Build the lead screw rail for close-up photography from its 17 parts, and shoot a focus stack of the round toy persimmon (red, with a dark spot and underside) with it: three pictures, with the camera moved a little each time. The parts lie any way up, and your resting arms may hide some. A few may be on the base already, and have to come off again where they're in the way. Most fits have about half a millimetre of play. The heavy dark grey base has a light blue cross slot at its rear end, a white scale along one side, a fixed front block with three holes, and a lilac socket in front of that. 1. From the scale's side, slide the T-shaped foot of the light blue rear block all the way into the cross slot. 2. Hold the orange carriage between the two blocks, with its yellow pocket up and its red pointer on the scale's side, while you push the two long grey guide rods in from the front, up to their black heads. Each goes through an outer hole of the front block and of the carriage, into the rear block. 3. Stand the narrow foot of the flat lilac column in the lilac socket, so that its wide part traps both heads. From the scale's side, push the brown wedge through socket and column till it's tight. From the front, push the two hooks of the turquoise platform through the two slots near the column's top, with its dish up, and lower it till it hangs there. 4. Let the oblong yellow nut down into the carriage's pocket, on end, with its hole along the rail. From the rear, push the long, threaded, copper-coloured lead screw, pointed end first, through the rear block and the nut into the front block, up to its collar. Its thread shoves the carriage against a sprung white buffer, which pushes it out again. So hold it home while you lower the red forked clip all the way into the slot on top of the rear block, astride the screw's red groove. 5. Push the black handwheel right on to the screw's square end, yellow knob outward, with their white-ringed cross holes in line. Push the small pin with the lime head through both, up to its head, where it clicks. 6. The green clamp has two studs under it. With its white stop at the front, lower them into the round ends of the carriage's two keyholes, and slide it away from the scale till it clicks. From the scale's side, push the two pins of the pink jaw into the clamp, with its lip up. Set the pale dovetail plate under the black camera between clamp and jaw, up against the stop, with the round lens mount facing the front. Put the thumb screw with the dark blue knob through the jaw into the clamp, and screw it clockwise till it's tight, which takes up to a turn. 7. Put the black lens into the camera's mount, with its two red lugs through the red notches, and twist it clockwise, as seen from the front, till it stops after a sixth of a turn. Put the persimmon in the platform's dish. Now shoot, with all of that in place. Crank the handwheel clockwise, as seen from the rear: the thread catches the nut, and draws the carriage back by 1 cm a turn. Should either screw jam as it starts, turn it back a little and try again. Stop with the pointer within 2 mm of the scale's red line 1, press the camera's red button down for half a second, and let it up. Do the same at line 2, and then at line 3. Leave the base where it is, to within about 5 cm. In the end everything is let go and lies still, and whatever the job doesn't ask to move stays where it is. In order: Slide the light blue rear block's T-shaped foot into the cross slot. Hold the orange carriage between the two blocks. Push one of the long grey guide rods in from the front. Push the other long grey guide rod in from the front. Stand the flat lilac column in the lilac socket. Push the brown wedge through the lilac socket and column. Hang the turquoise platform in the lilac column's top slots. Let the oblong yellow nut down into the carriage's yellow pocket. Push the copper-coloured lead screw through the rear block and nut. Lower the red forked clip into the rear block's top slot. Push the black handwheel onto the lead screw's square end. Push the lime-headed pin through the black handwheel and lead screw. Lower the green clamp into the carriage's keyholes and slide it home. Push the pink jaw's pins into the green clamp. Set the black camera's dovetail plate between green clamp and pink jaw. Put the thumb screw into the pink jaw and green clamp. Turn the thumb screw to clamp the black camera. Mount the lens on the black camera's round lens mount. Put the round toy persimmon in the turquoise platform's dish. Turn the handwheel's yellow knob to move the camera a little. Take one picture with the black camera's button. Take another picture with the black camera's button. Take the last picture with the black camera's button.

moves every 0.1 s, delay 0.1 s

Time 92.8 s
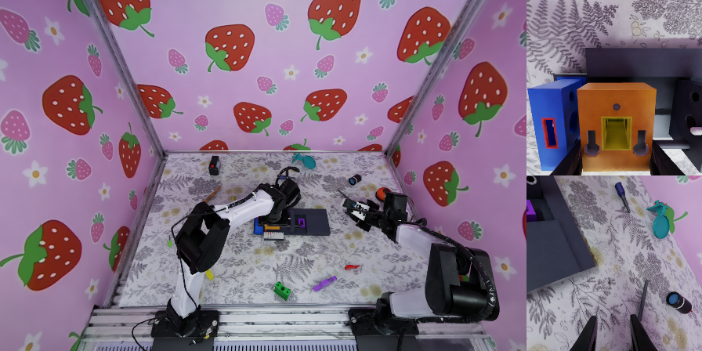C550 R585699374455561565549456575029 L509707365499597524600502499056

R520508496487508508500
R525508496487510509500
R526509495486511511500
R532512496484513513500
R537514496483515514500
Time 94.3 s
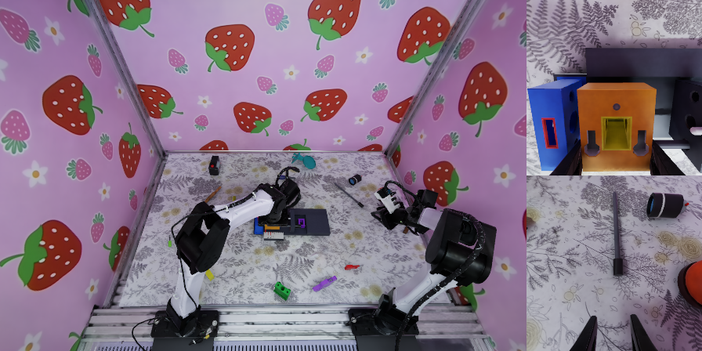C550 R613710377462571560583497556029 L509707365499597524600502499056

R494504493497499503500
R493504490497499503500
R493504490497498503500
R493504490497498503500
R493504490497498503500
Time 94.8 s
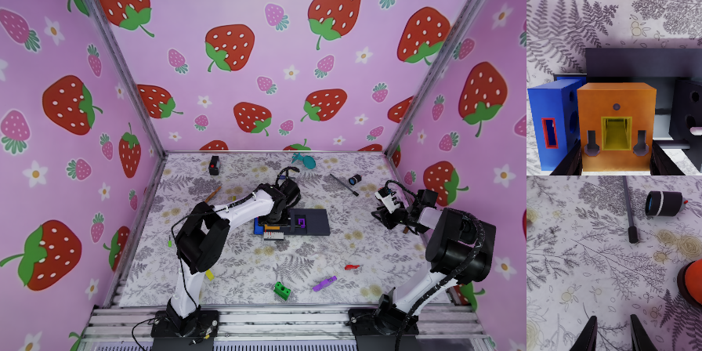C550 R613710377462571560583498556029 L509707365499597524600502499056

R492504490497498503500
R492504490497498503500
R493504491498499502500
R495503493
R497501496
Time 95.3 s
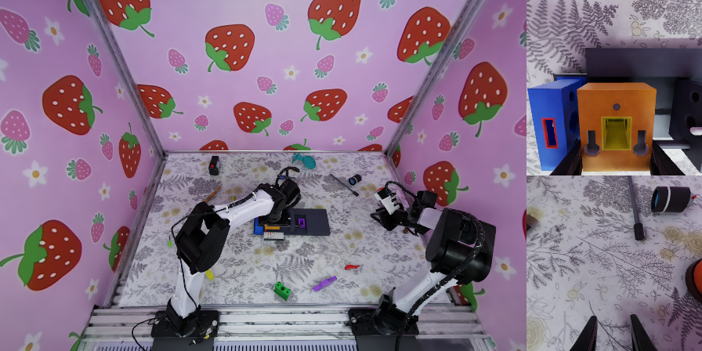C550 R611712374459571557583502556029 L509707365499597524600502499056

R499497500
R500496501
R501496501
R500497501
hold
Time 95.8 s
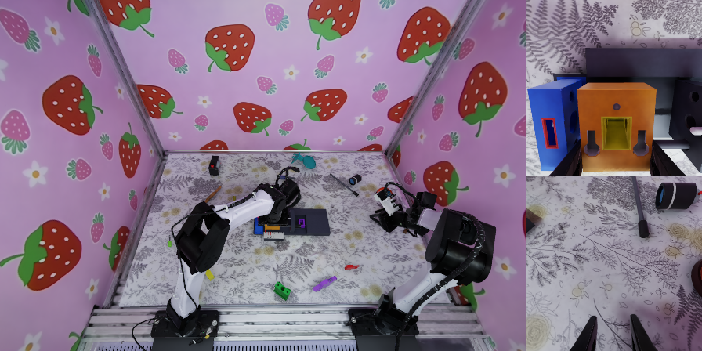C550 R611711374459571557583502556029 L509707365499597524600502499056

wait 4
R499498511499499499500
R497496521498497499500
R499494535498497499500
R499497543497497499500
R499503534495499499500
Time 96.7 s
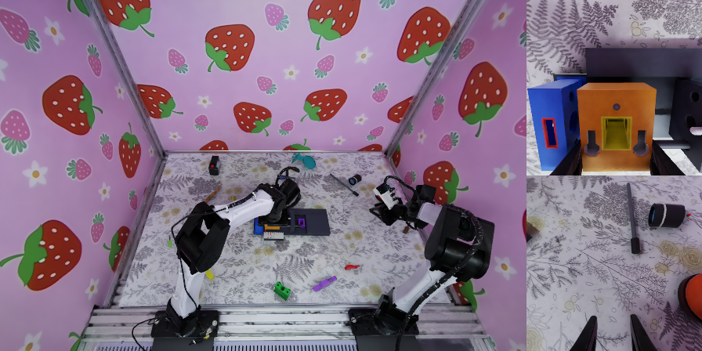C550 R611707384458570558580498560029 L509707365499597524600502499056

R498509528494500499500
R497511523494501499500
R497512523494501499500
R498512519495501499500
R499513516496502499500
